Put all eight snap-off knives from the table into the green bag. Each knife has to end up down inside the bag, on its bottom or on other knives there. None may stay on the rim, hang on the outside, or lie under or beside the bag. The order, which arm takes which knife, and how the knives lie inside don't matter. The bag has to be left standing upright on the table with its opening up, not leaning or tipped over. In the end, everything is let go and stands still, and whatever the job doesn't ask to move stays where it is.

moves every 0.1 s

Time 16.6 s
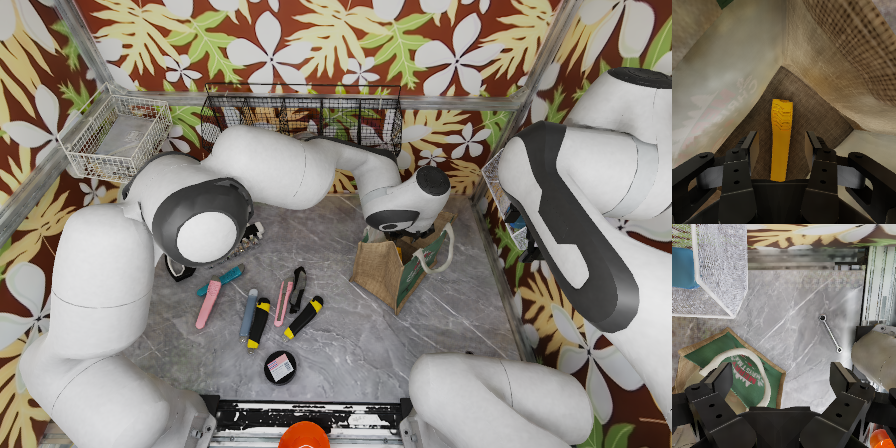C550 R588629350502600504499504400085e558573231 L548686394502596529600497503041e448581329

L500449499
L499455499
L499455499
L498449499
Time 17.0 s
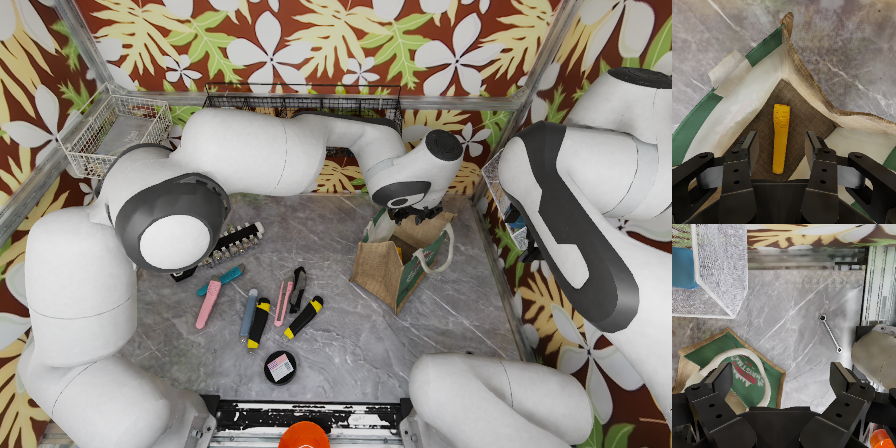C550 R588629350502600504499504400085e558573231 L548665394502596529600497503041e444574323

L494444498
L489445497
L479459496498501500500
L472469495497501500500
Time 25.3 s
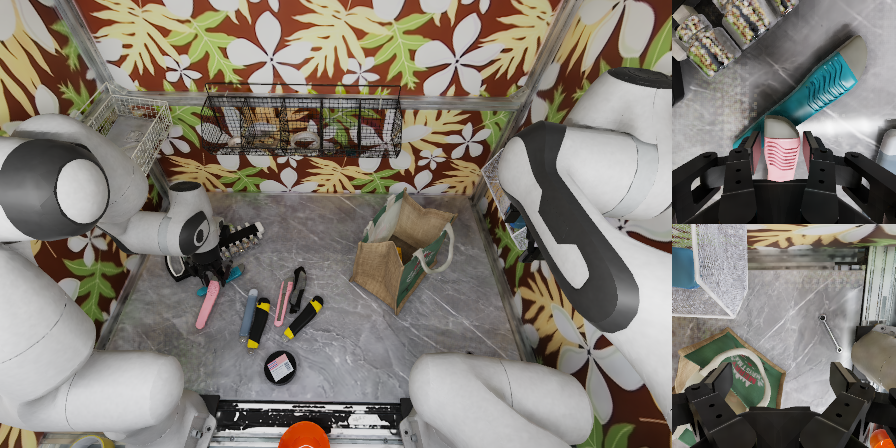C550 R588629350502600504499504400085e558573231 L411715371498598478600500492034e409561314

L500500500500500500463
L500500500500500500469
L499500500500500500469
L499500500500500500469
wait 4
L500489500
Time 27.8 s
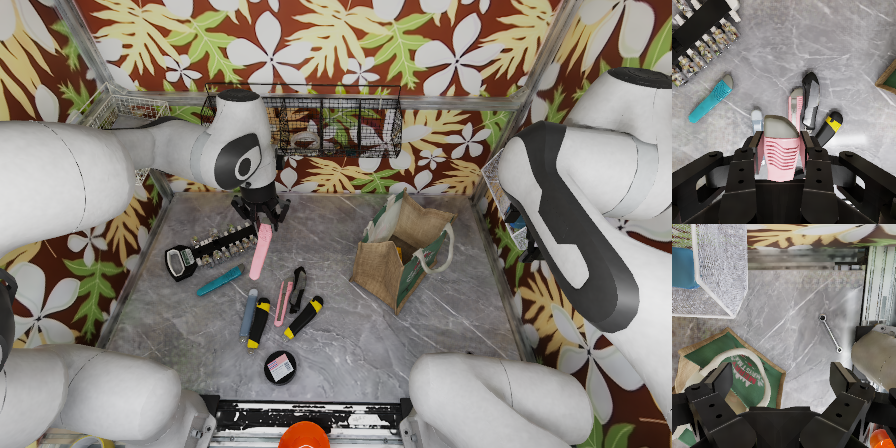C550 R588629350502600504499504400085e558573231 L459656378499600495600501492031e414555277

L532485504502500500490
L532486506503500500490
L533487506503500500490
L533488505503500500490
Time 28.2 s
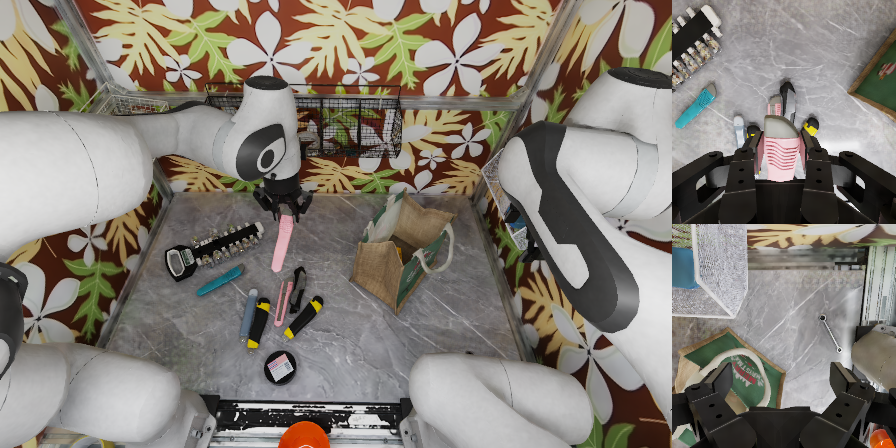C550 R588629350502600504499504400085e558573231 L472650380499600499600501491031e415555280

L533488506
L533488505502500500490
L534488506503500500490
L534490505503499500490
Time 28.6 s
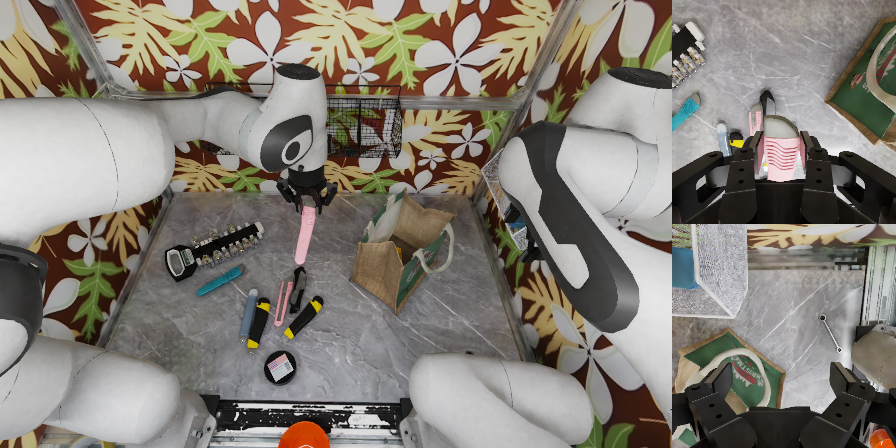C550 R588629350502600504499504400085e558573231 L486645382499600503600501491031e418555285

L534491505503499500490
L535491506
L534491506502500500490
L534491506503500500490
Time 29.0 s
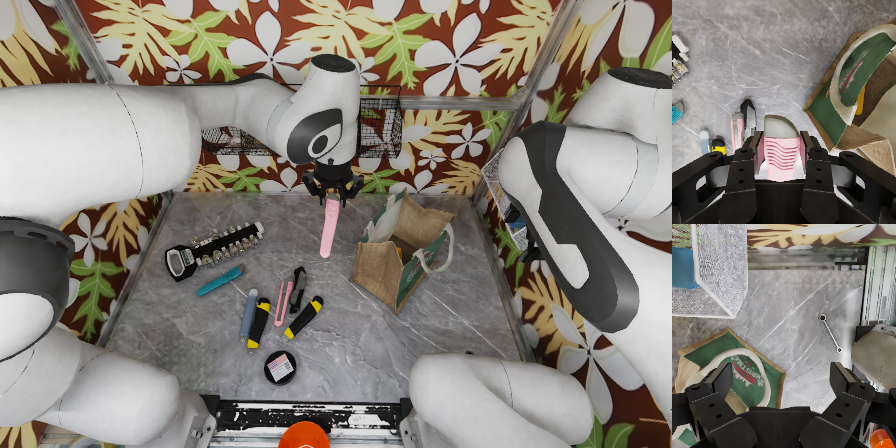C550 R588629350502600504499504400085e558573231 L500641385499600507600501492031e421556293

L535492505
L536493504502500500490
L536494506502500500490
L535494506502500500490
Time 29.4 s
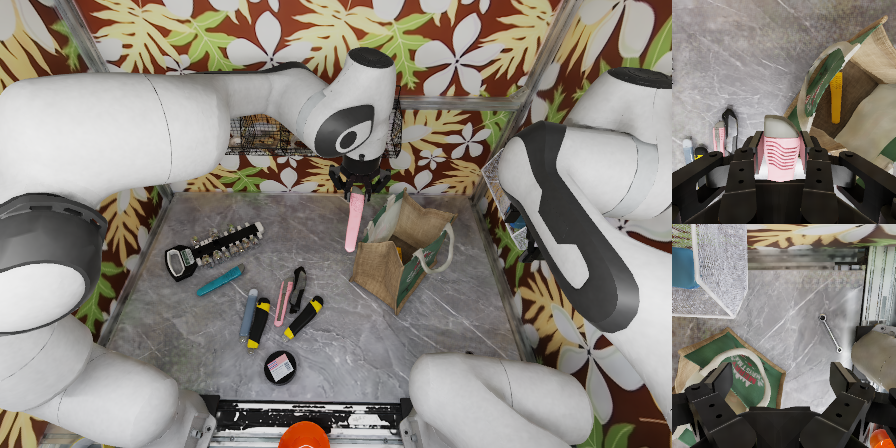C550 R588629350502600504499504400085e558573231 L514638387500599510600501491031e425558301

L535494505502500501490
L535495505502499501490
L536496505502499500490
L536497505
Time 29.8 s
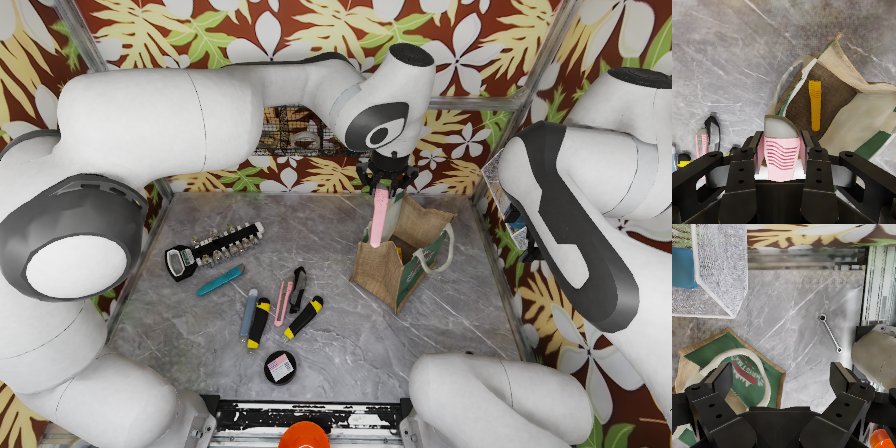C550 R588629350502600504499504400085e558573231 L528636389499599513600502492031e431563310

L534496505501500500490
L521497503
L513498501
L509499501501500500490
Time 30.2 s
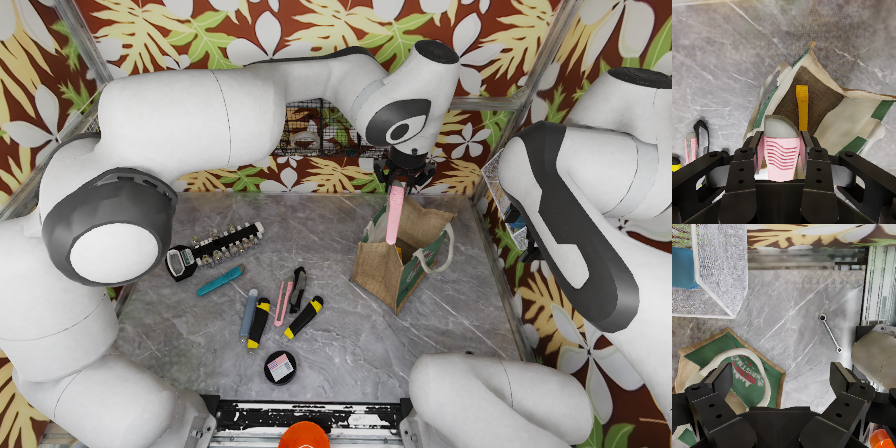C550 R588629350502600504499504400085e558573231 L536635391499599515600502492031e436567316

L514499502
L515501501
L513499501
L513499501
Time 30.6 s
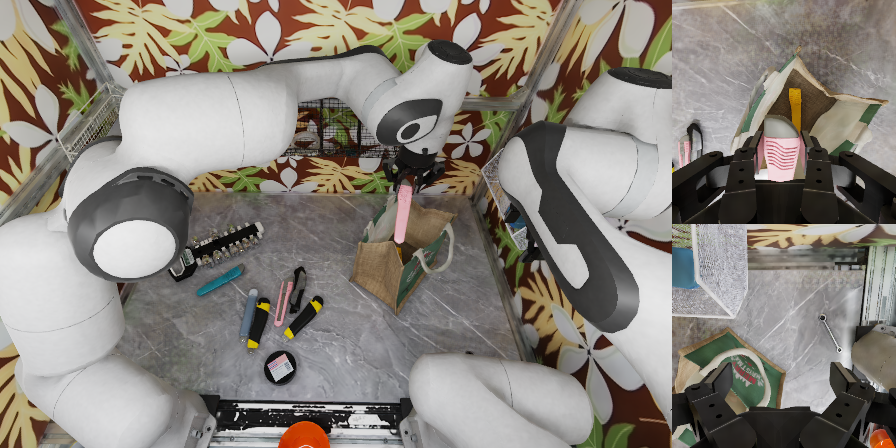C550 R588629350502600504499504400085e558573231 L541635391499599515600502492031e439569318

L508499500
L508500500
L507500501
L510500500
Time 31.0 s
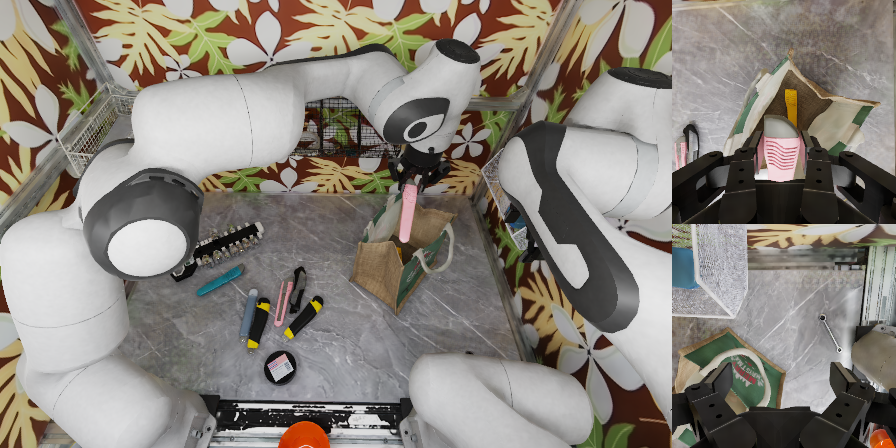C550 R588629350502600504499504400085e558573231 L544635392499599515600502492031e442571320

L510500500
L509499501
L509499501
L506500500
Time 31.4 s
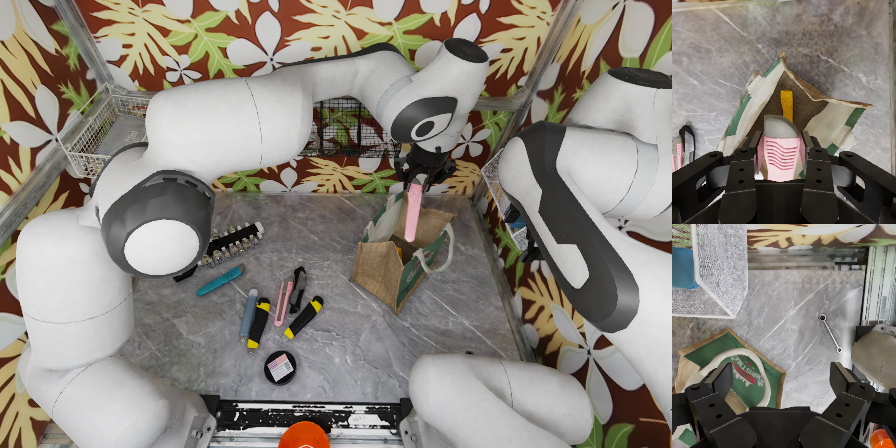C550 R588629350502600504499504400085e558573231 L547635392499599515600502492031e444573321

L504500499
L502499499
L502499499
L501500499
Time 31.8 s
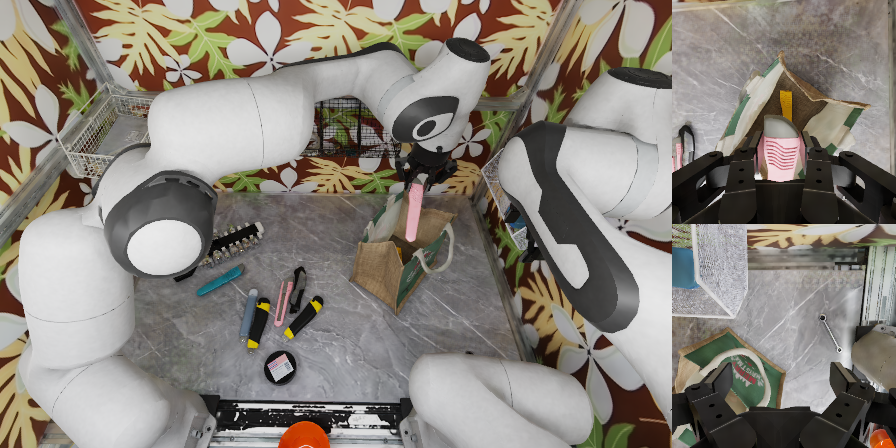C550 R588629350502600504499504400085e558573231 L547635392499599515600502492031e444574322

L501501499
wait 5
L501509500503500500490
L501519500504500500490
L500531499505500499490
L498533501505500499490
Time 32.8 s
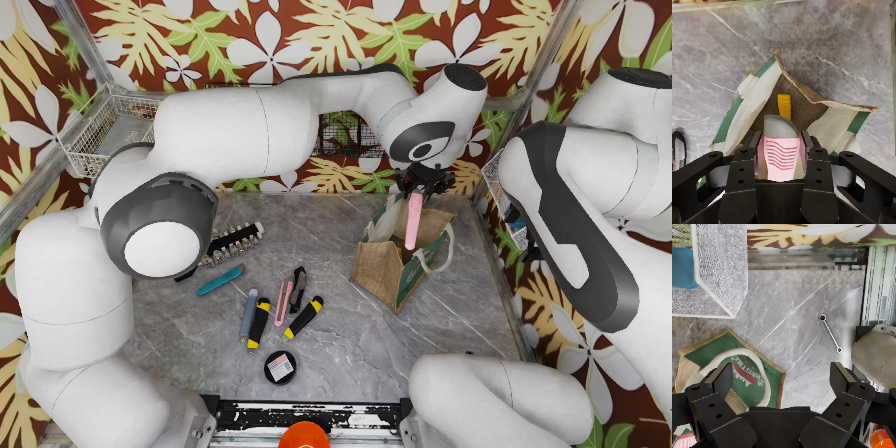C550 R588629350502600504499504400085e558573231 L548645392500598520600502492031e444573321

L497533501504500500490
L499533500
L500532501
L500534501
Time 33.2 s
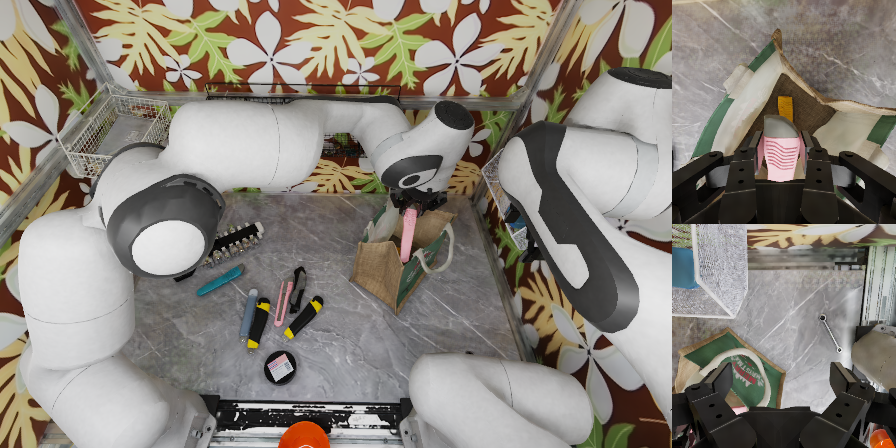C550 R588629350502600504499504400085e558573231 L548659392500598522600502492031e445574322

L500534501
L501533500
L501533501
L500533501
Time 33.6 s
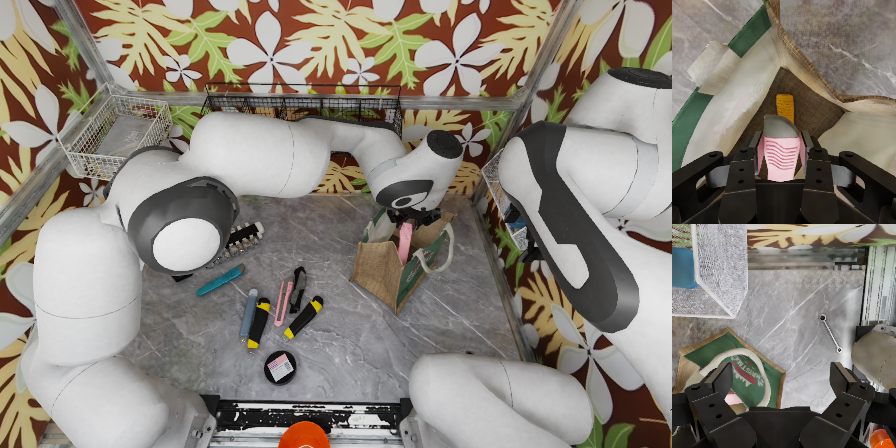C550 R588629350502600504499504400085e558573231 L548673392500597522600502492031e447577325

L500533500
L500533500
L500518501
L501513501
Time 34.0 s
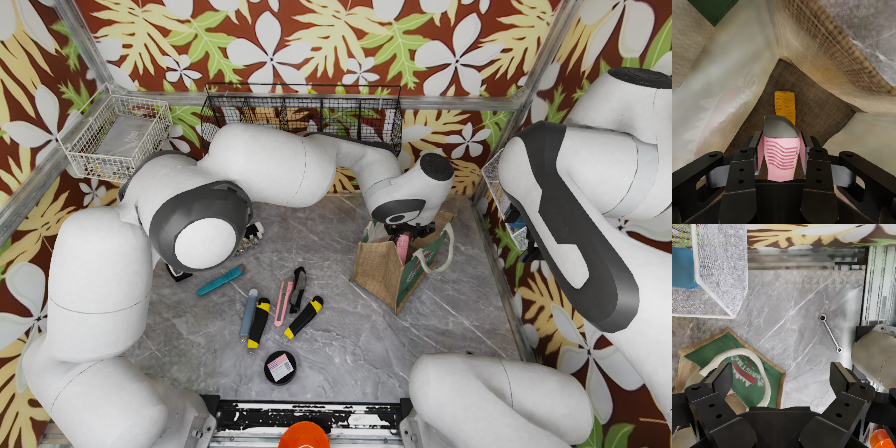C550 R588629350502600504499504400085e558573231 L548685392500597522600502492031e449581327

L500512501
L500517500
L501516500
L501510501
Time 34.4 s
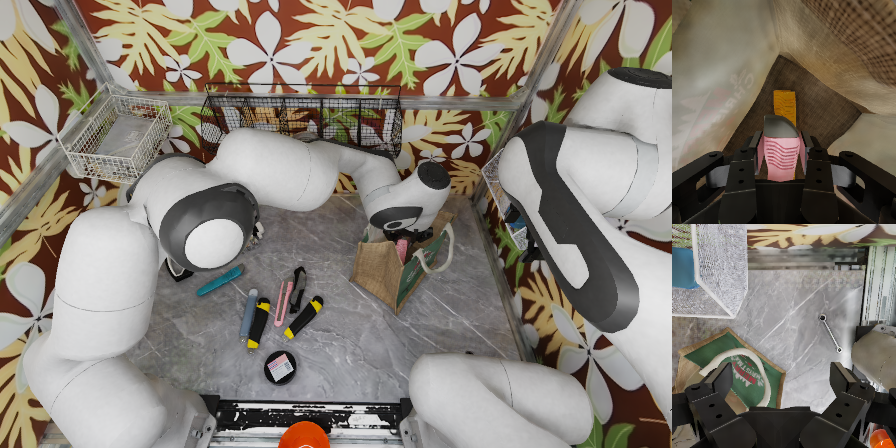C550 R588629350502600504499504400085e558573231 L548691393500597522600502492031e450583329

L501509500
L500511500
L500510501
L500506501
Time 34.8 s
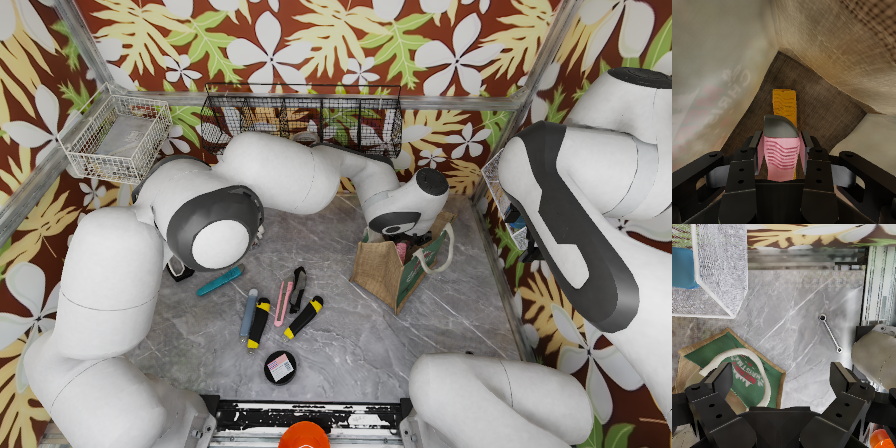C550 R588629350502600504499504400085e558573231 L547695393500597522600502492031e451585329

L501505500
L501507500
L500508500
L500505501
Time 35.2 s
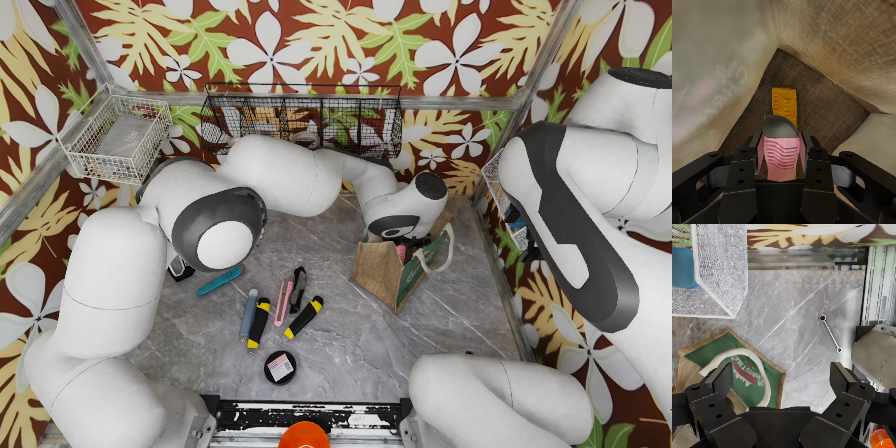C550 R588629350502600504499504400085e558573231 L548697392500597522600502492031e452586330

L500500501500500500514
L501498500500500500511
L500499500500500500511
L500500499500500500505
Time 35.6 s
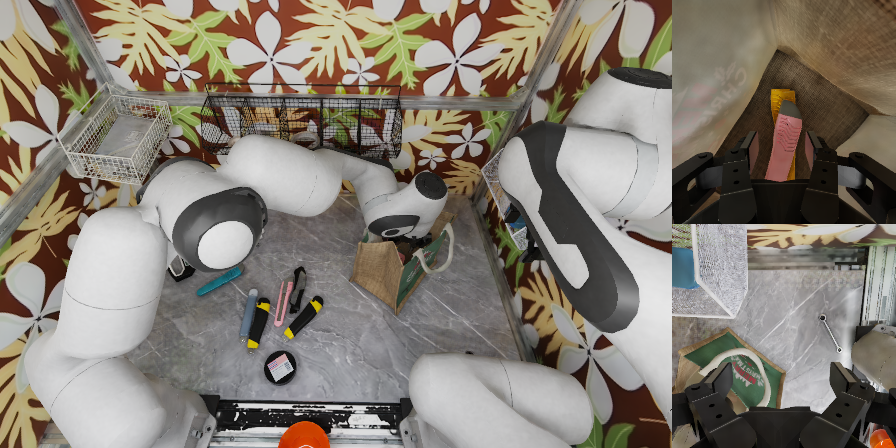C550 R588629350502600504499504400085e558573231 L548697393500597523600502492042e452586330

hold
hold
hold
hold
L500489500
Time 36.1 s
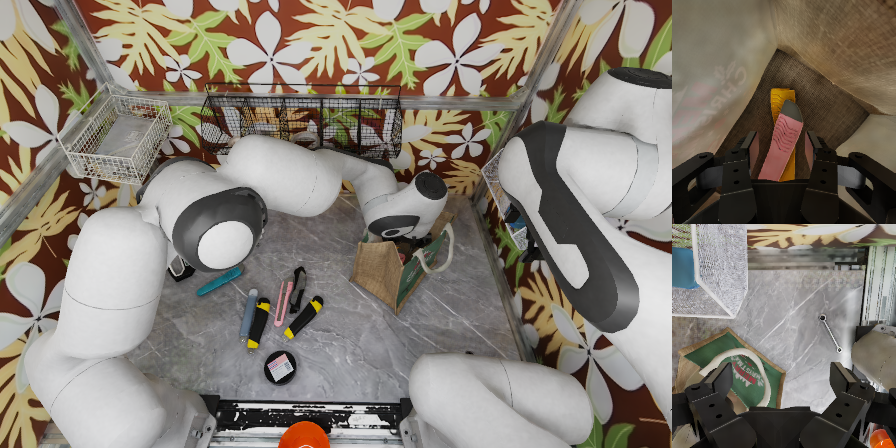C550 R588629350502600504499504400085e558573231 L548697393500597523600502492042e452585329

L500478500
L499460499
L499450499
L499450500
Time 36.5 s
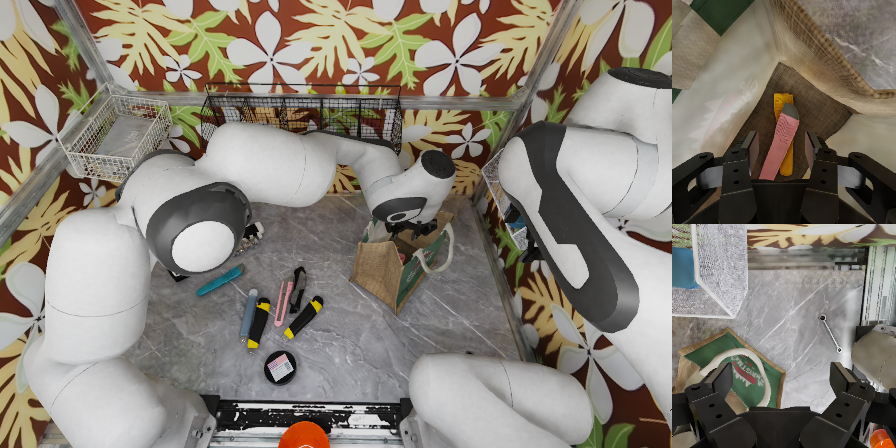C550 R588629350502600504499504400085e558573231 L548679393500597523600502492042e448579325

L499456500
L497457499
L495451499
L483453499
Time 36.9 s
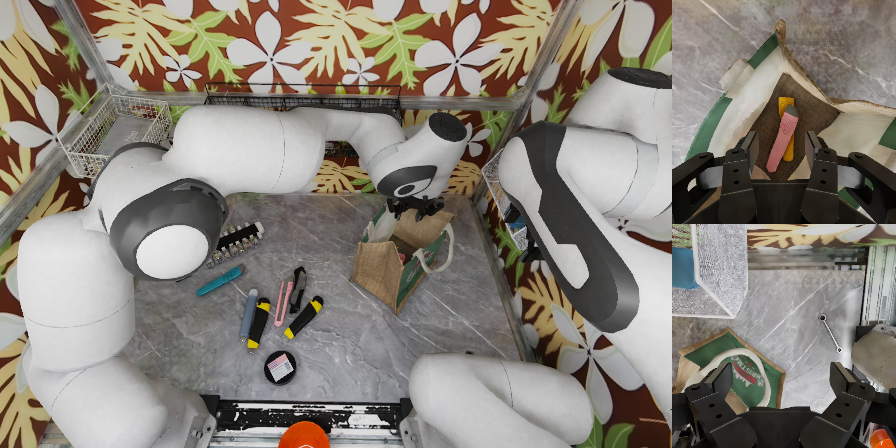C550 R588629350502600504499504400085e558573231 L546659392500597523600502492042e444573320

L474463498
L467481498497503500500
L468489496496505500500
L468495496495506500500
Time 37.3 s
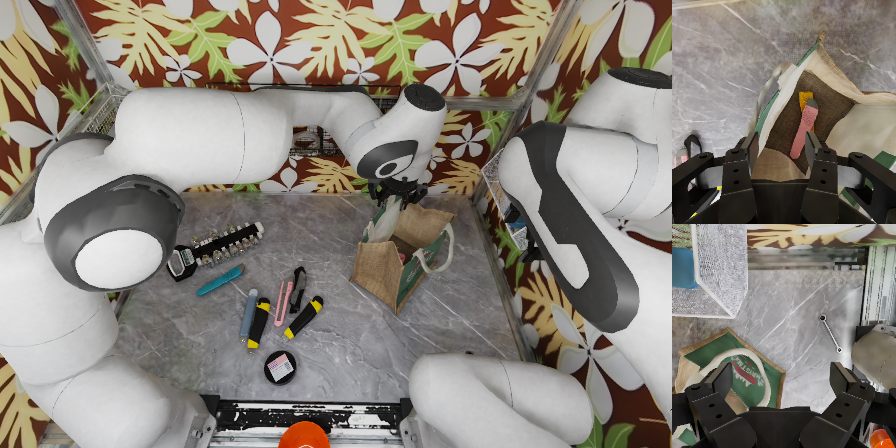C550 R588629350502600504499504400085e558573231 L533650392500598519599503488042e436565313

L467496497495507500500
L466498497494508500500
L467500497494508500500
L467502496493508500508
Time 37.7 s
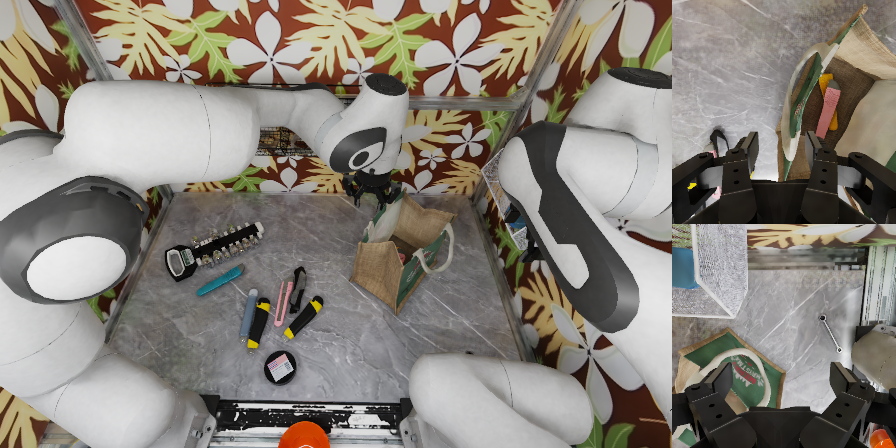C550 R588629350502600504499504400085e558573231 L518650391500599511597502476043e429561308

L467502496493509501508
L466502497493510501506
L467503497493510501500
L467505497493510502500
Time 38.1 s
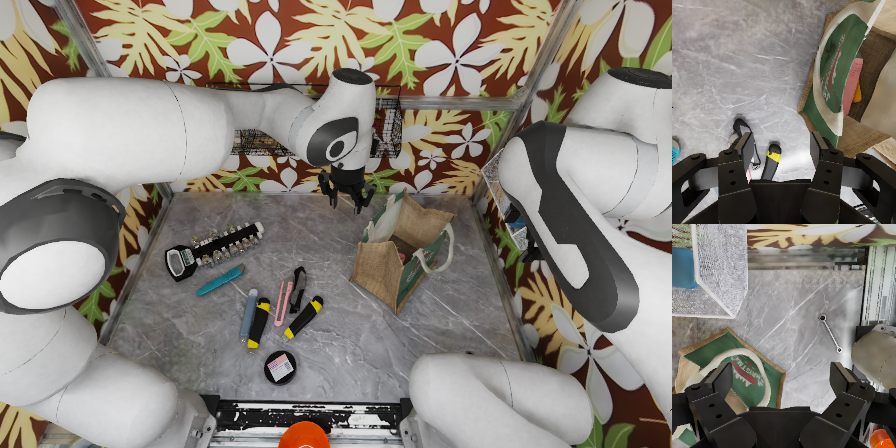C550 R588629350502600504499504400085e558573231 L504651389499600501593501462050e425559304

L467505497493510502500
L468506497493510503500
L467506497493510503500
L467507497493510503500
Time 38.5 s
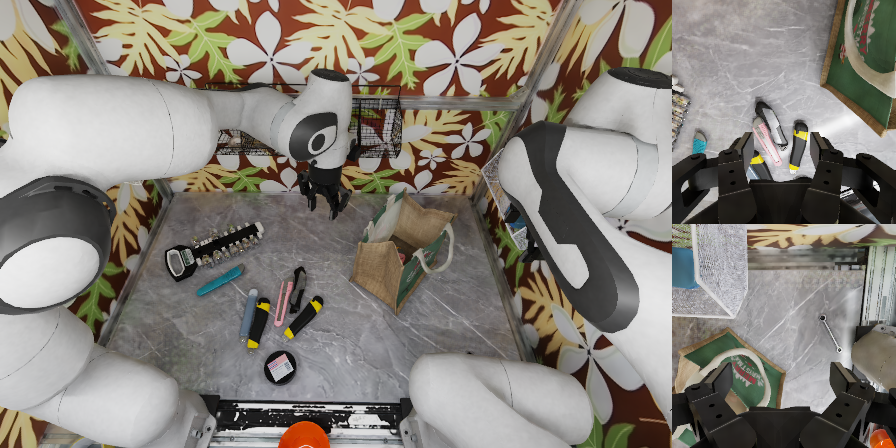C550 R588629350502600504499504400085e558573231 L490654388493599491586501448050e422558303

L467507498494510503500
L467508498494510503500
L468509498494509504500
L468510498495509504500
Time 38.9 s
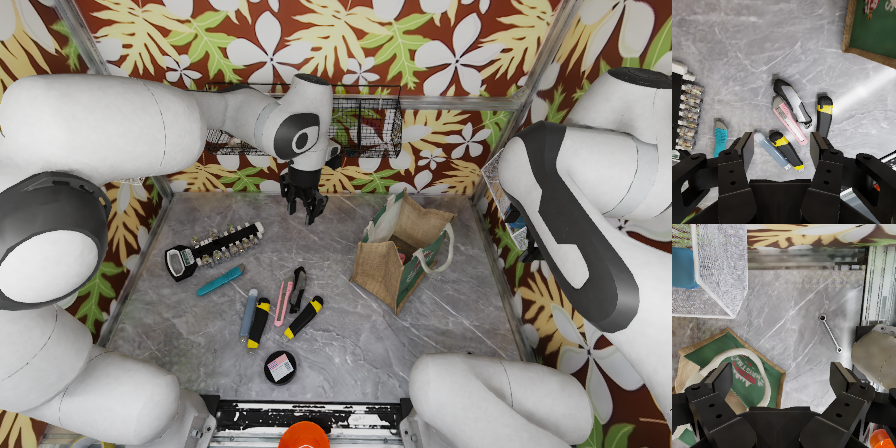C550 R588629350502600504499504400085e558573231 L476657387486598483577501437050e421558303

L468511498495509504500
L468512498496508503500
L468511498496508503500
L468512499497507503500
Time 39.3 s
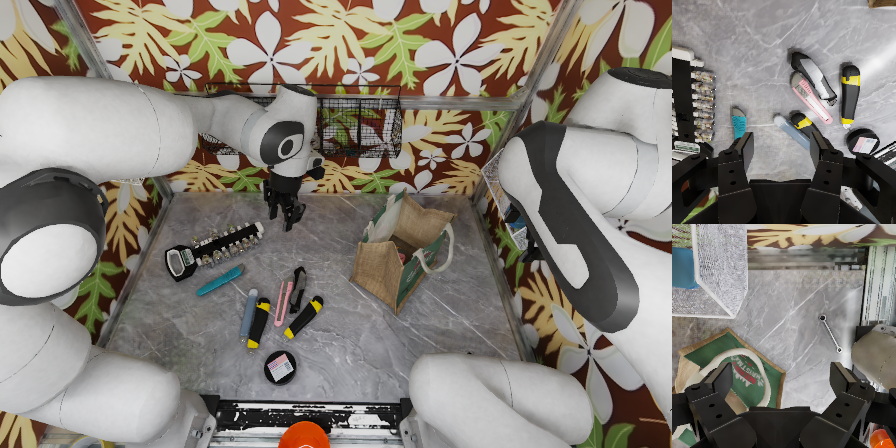C550 R588629350502600504499504400085e558573231 L462662386478595479569500428050e419558303

L469514498497506503500
L470515499498504502500
L470516499499503501500
L471517499
